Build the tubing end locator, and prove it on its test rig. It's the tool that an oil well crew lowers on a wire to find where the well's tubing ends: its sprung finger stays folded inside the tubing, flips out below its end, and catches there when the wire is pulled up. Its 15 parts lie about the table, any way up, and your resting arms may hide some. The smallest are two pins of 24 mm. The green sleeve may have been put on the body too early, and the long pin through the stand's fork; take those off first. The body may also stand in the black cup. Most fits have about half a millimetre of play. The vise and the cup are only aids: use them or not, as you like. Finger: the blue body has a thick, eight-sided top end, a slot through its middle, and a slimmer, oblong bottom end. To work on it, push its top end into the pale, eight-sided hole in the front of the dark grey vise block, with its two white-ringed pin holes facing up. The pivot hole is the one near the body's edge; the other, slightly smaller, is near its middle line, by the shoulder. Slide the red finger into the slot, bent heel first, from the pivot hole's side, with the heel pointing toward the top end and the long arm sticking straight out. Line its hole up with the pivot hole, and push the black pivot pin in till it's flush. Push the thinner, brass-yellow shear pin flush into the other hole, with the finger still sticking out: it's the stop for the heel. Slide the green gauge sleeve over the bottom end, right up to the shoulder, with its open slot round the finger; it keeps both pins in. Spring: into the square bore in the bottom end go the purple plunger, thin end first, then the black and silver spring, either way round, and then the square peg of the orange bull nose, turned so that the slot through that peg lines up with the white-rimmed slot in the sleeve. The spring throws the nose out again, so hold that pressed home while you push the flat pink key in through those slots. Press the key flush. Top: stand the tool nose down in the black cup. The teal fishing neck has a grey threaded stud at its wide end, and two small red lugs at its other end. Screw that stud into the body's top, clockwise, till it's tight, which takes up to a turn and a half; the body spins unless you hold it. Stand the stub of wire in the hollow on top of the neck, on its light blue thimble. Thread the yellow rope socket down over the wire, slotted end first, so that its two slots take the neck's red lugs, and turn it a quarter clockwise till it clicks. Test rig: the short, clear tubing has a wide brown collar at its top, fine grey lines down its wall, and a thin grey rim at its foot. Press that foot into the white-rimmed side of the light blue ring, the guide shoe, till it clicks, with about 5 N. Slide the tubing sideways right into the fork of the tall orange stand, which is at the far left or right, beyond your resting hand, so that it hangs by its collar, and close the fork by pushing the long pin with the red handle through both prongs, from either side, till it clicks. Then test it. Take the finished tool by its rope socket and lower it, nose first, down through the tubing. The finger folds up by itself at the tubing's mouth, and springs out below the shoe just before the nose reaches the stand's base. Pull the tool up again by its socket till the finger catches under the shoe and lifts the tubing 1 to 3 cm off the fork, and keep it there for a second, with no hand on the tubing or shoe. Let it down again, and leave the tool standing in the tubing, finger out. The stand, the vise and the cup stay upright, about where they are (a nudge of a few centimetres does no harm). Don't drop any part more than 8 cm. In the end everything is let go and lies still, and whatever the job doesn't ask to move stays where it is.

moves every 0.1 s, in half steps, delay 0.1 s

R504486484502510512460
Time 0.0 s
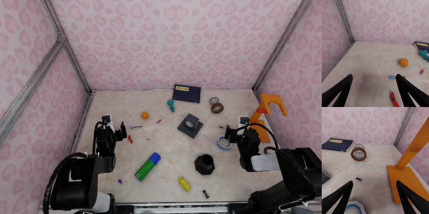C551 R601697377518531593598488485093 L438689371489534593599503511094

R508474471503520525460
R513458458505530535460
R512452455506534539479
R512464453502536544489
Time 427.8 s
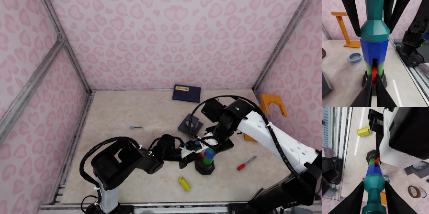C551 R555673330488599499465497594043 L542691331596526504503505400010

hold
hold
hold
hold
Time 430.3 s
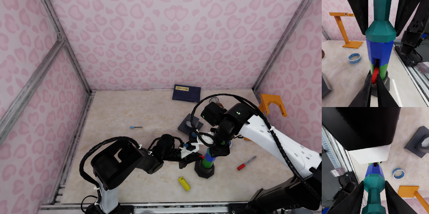C551 R555673326490599503516499599043 L542690331597526503502505400013

R498502514504522502490 L498500504
R497502514504514502490 L498500504
R497504514504508500490 L498502504
R497502512504504500490
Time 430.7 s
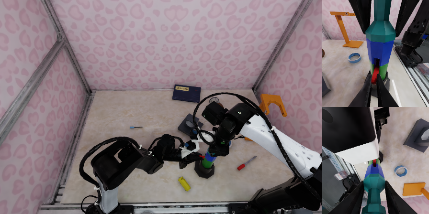C551 R555672327490599503526499596043 L542690331597526503503504400013

R497502512 L498500504
R497502512
R495502511
R495502511
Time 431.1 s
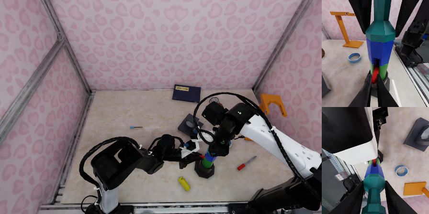C551 R555672327490599503528499596043 L542690331597526504503504400013

R497502512
R497502512
R495504511
R495502511
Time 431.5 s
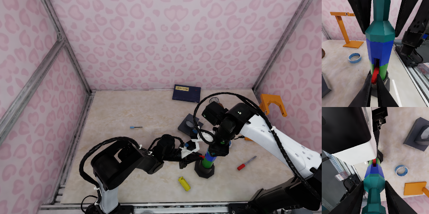C551 R555672327490599503528499596043 L542690331597526504503505400013

R497502512504500500519 L500502500501500498518
R497502512504500500519 L500502500500500500518
R496502509504496500517 L500500496500502500515
R495502485496482500500 L501498481499512497500
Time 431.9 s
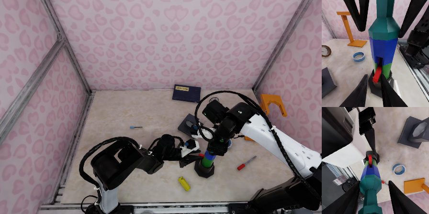C551 R555673331491599510537494593060 L542691334596527510509506401029

R495502474492478499500 L503496477500516496500
R501500470490480498500 L503494477500516496500
R503500471490480498500 L503494477500514496500
R504500474490484498500 L502496484500512496500
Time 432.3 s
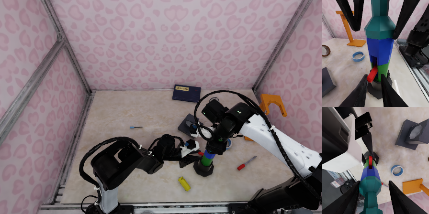C551 R554673332490599511536493593060 L542691333596527509508505400030

R505500478492488499500 L501496487501508498500
R504498484494492500500 L501498492501506498500
R502498490 L502500496
R502498496
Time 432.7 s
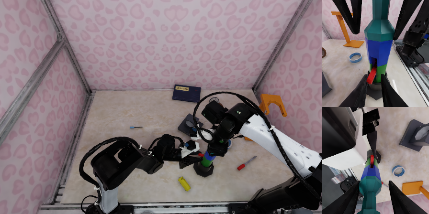C551 R555673330490599507529496596060 L542691331596526504503504400030

hold
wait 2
R499496493 L493500508
R496494488 L485498511
R501474481 L457494511
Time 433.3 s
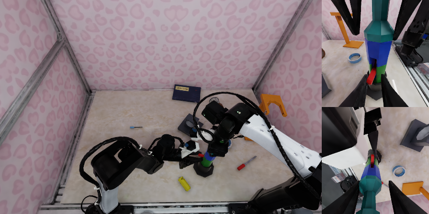C551 R555673329490599507528496596060 L542690331597526504503505400030

R503456476497504501500 L433490510
R505426483507504509500 L429486514503490508500
R504404491518506518500 L443480522506486513500
R503426493517504518500 L467486517504490512500
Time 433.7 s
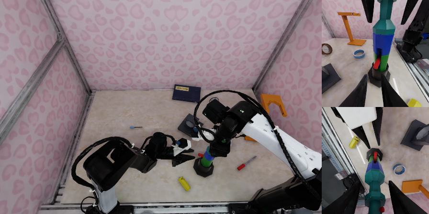C551 R555668327490599507528496596060 L533689334596526507506506400030

R505422493520504519500 L458506530501482524500
R503420497523506522500 L444520548500472537500
R499434502520506519500 L452514543501476530500
R509446504517512518500 L446508547504476534500
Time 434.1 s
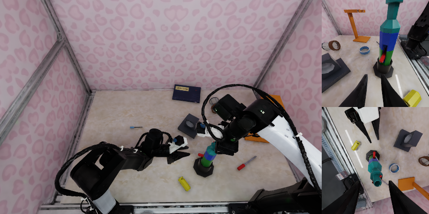C551 R556658326483597515528490595060 L528689337593533513510508401030

R516460504512520513500 L438514551504474538500
R514470508508520512500 L440514547503476536500
R515470506510524513500 L433512548502478538500
R519470508512526513500 L427516548501480541500
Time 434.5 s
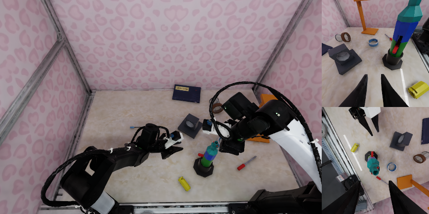C551 R559653326479595522534486593060 L519689344585547525521513403030

R517472507510526513500 L429514542499482539500
R524476510512530513500 L425514541501484541500
R529480509512536513500 L420518539498486542500
R530484510512536513500 L422516537498486542500
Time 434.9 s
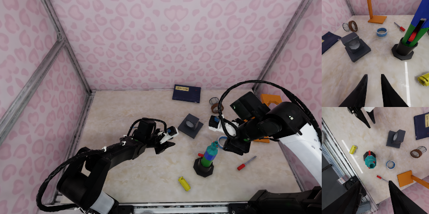C551 R563650326478594528545485588060 L509690352574560531526518405030

R529482514513538516500 L419520540495488543488
R527482518515540517500 L416528537492490546488
R524484521515538517500 L417534535490490546493
R524484521517538518500 L415540534488492547500
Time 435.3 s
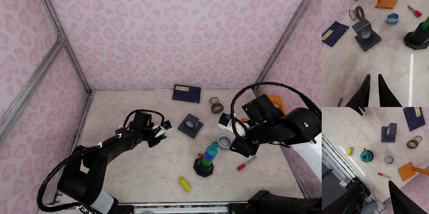C551 R569649325480592534560484579060 L499690360560571536528524407019

R528484522518540518500 L414540532485496548500
R525484523519538516500 L418536532484496545500
R527486524519540516500 L416534531483498547500
R528486527519540516500 L415534528480500548500
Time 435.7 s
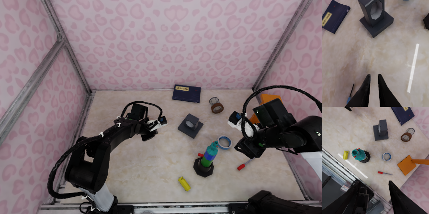C551 R575649325482589541573484567060 L489694368545582535526526407019

R525488528517538516500 L419532523480500544500
R527486528519540516500 L417534524477502547500
R530486527520542519500 L414534521472504547500
R525486528521538517500 L424528517474504543500
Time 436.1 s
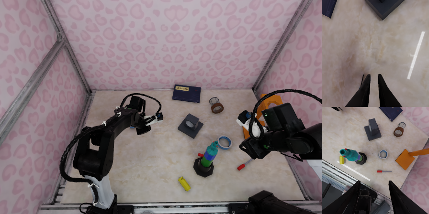C551 R580649325486587547584485552060 L480697377529591531521525406019

R530488527523540518500 L417528512469506544500
R531490530523540518500 L417526507464508546500
R527488530521536517500 L428522503467508538500
R525486529522534515500 L428520492465508538500
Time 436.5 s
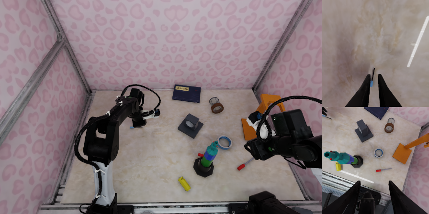C551 R587651325492584553593487534060 L471700387514596523514521403019

R522486531522532515500 L431516478462508536500
R523490529522532515500 L436512483463508532500
R520486530521528513500 L443510477466506530500
R516486530521524513500 L454506460471504523500
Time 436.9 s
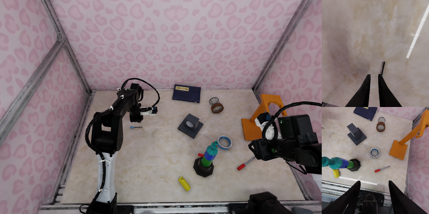C551 R591653325497582557598490520060 L465702394502599515508515401019

R514486529521522511500 L467502454475502518500
R513492531520520510500 L474498457480500513500
R512488529520518510500 L478496463483500510500
R514486529521518511500 L480496468485500509500
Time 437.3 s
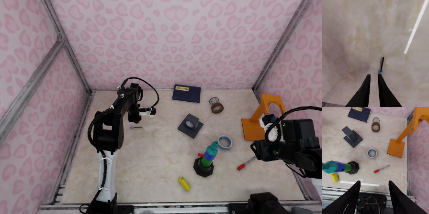C551 R594654325500580559599492510060 L463703393498599510505510401019

R511486531521518511500 L482498469485498509500
R508486529520516510500 L483498472486498507500
R501480529520510508500 L487498478489498506500
R499476530519508508500 L492500482490498503500
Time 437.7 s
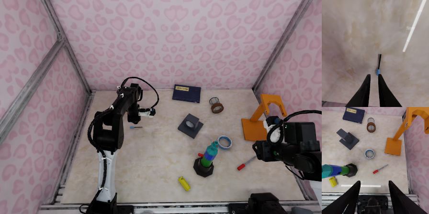C551 R596656326503579561600494503060 L461702391495600507505507400019

R498476527519506508500 L494504487493500501500
R498476527517506507500 L499504493
R498476527517504507500
R496476526517504505500
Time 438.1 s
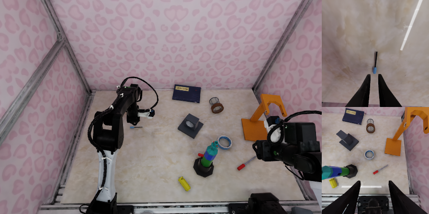C551 R597656326503579562600494501060 L460703389494600503505503400019

R497478523516502504500
R497484518511502505500
R497490512506500502500
R498496506
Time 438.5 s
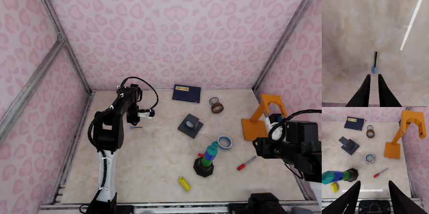C551 R596654329503575566600496499060 L460703389494600503505503400019

hold
hold
hold
hold
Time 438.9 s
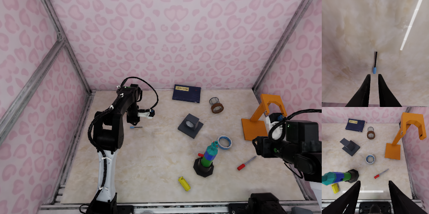C551 R596653329502574567600497499060 L460703389494600503505503400019

L502518501500508500500
L501532498500514500500
L502542496500518500500
L501540492498514499500
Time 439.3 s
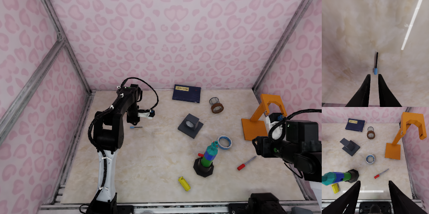C551 R596653329502574567600497499060 L461704389494600504502504400019

L500536494500508500500
L501532498
L502532496
L502524496
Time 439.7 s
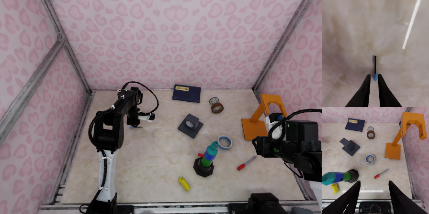C551 R596653330502574567600497500060 L461708389494600504498504400018

L502526496
L500528494
L499530491
L500532489
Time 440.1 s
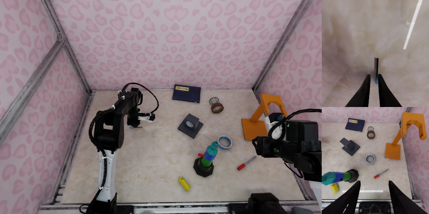C551 R596653329502574567600497500060 L461710390494600505497505400018

L500526489
L499520491
L499516491
L499514491
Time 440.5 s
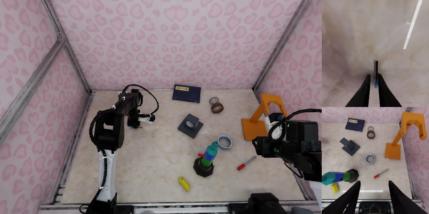C551 R596653329502575567600497500060 L461712390494600505497505400018

L500514489
L500514489
L499512491
L502506496
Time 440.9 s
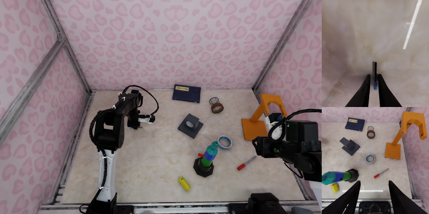C551 R596654329502575566600497500060 L461713389494600504497504400018

L502506496
L500506496
L500506496
L500506496
L502506496
L500506496
L500506496
L500506496
L500506496
L500506496498500499482
L500506496498500499482
L500506500500500500496
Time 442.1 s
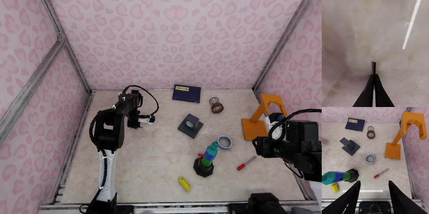C551 R596653329502575567600497500060 L461713389494600503497503400004

L500506500
L500506500
L501506498
L501506498
L501506498
L499506497
L499506497
L499506497
L501506498
L500506500
L501506498
L500506500
L500506500
L500506500
L500506500
L500506500
R493498497505488498500 L502482496
R484496496510474496500 L504456495
R477494493516462493500 L522438487502498490498
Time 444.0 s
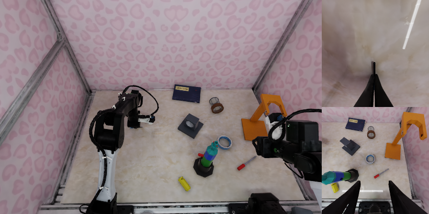C551 R596653329502574567600496502060 L461713389494600504497504400003

R471496492518454492500 L537420478504496480498
R468500494516452492500 L554402472509494471498
R466502499515452491500 L569386468512492464498
R468500500514456493500 L574386472515492463498
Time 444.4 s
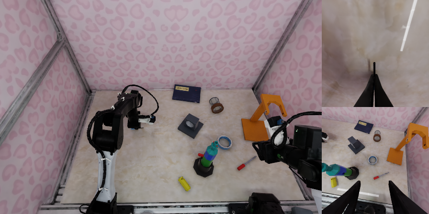C551 R594652327493570572598492518060 L463709385501600502498502400003

R468500500516458493500 L578392473516490461498
R470498499516460493500 L577398471515490458498
R468500498515460495500 L579400471515490458498
R469500496515458495500 L581394475515490457498
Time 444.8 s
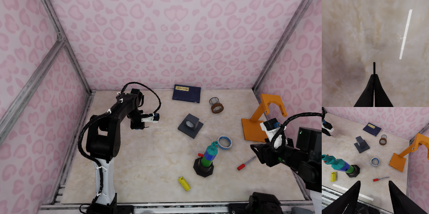C551 R591651326483566573593487533060 L472700378516598506502505400003

R468502494513458494500 L583392476516490455498
R466502493513458494500 L581392475516488455498
R463504489512458496500 L581392475516488455498
R465506486510458497500 L581390475516490455498
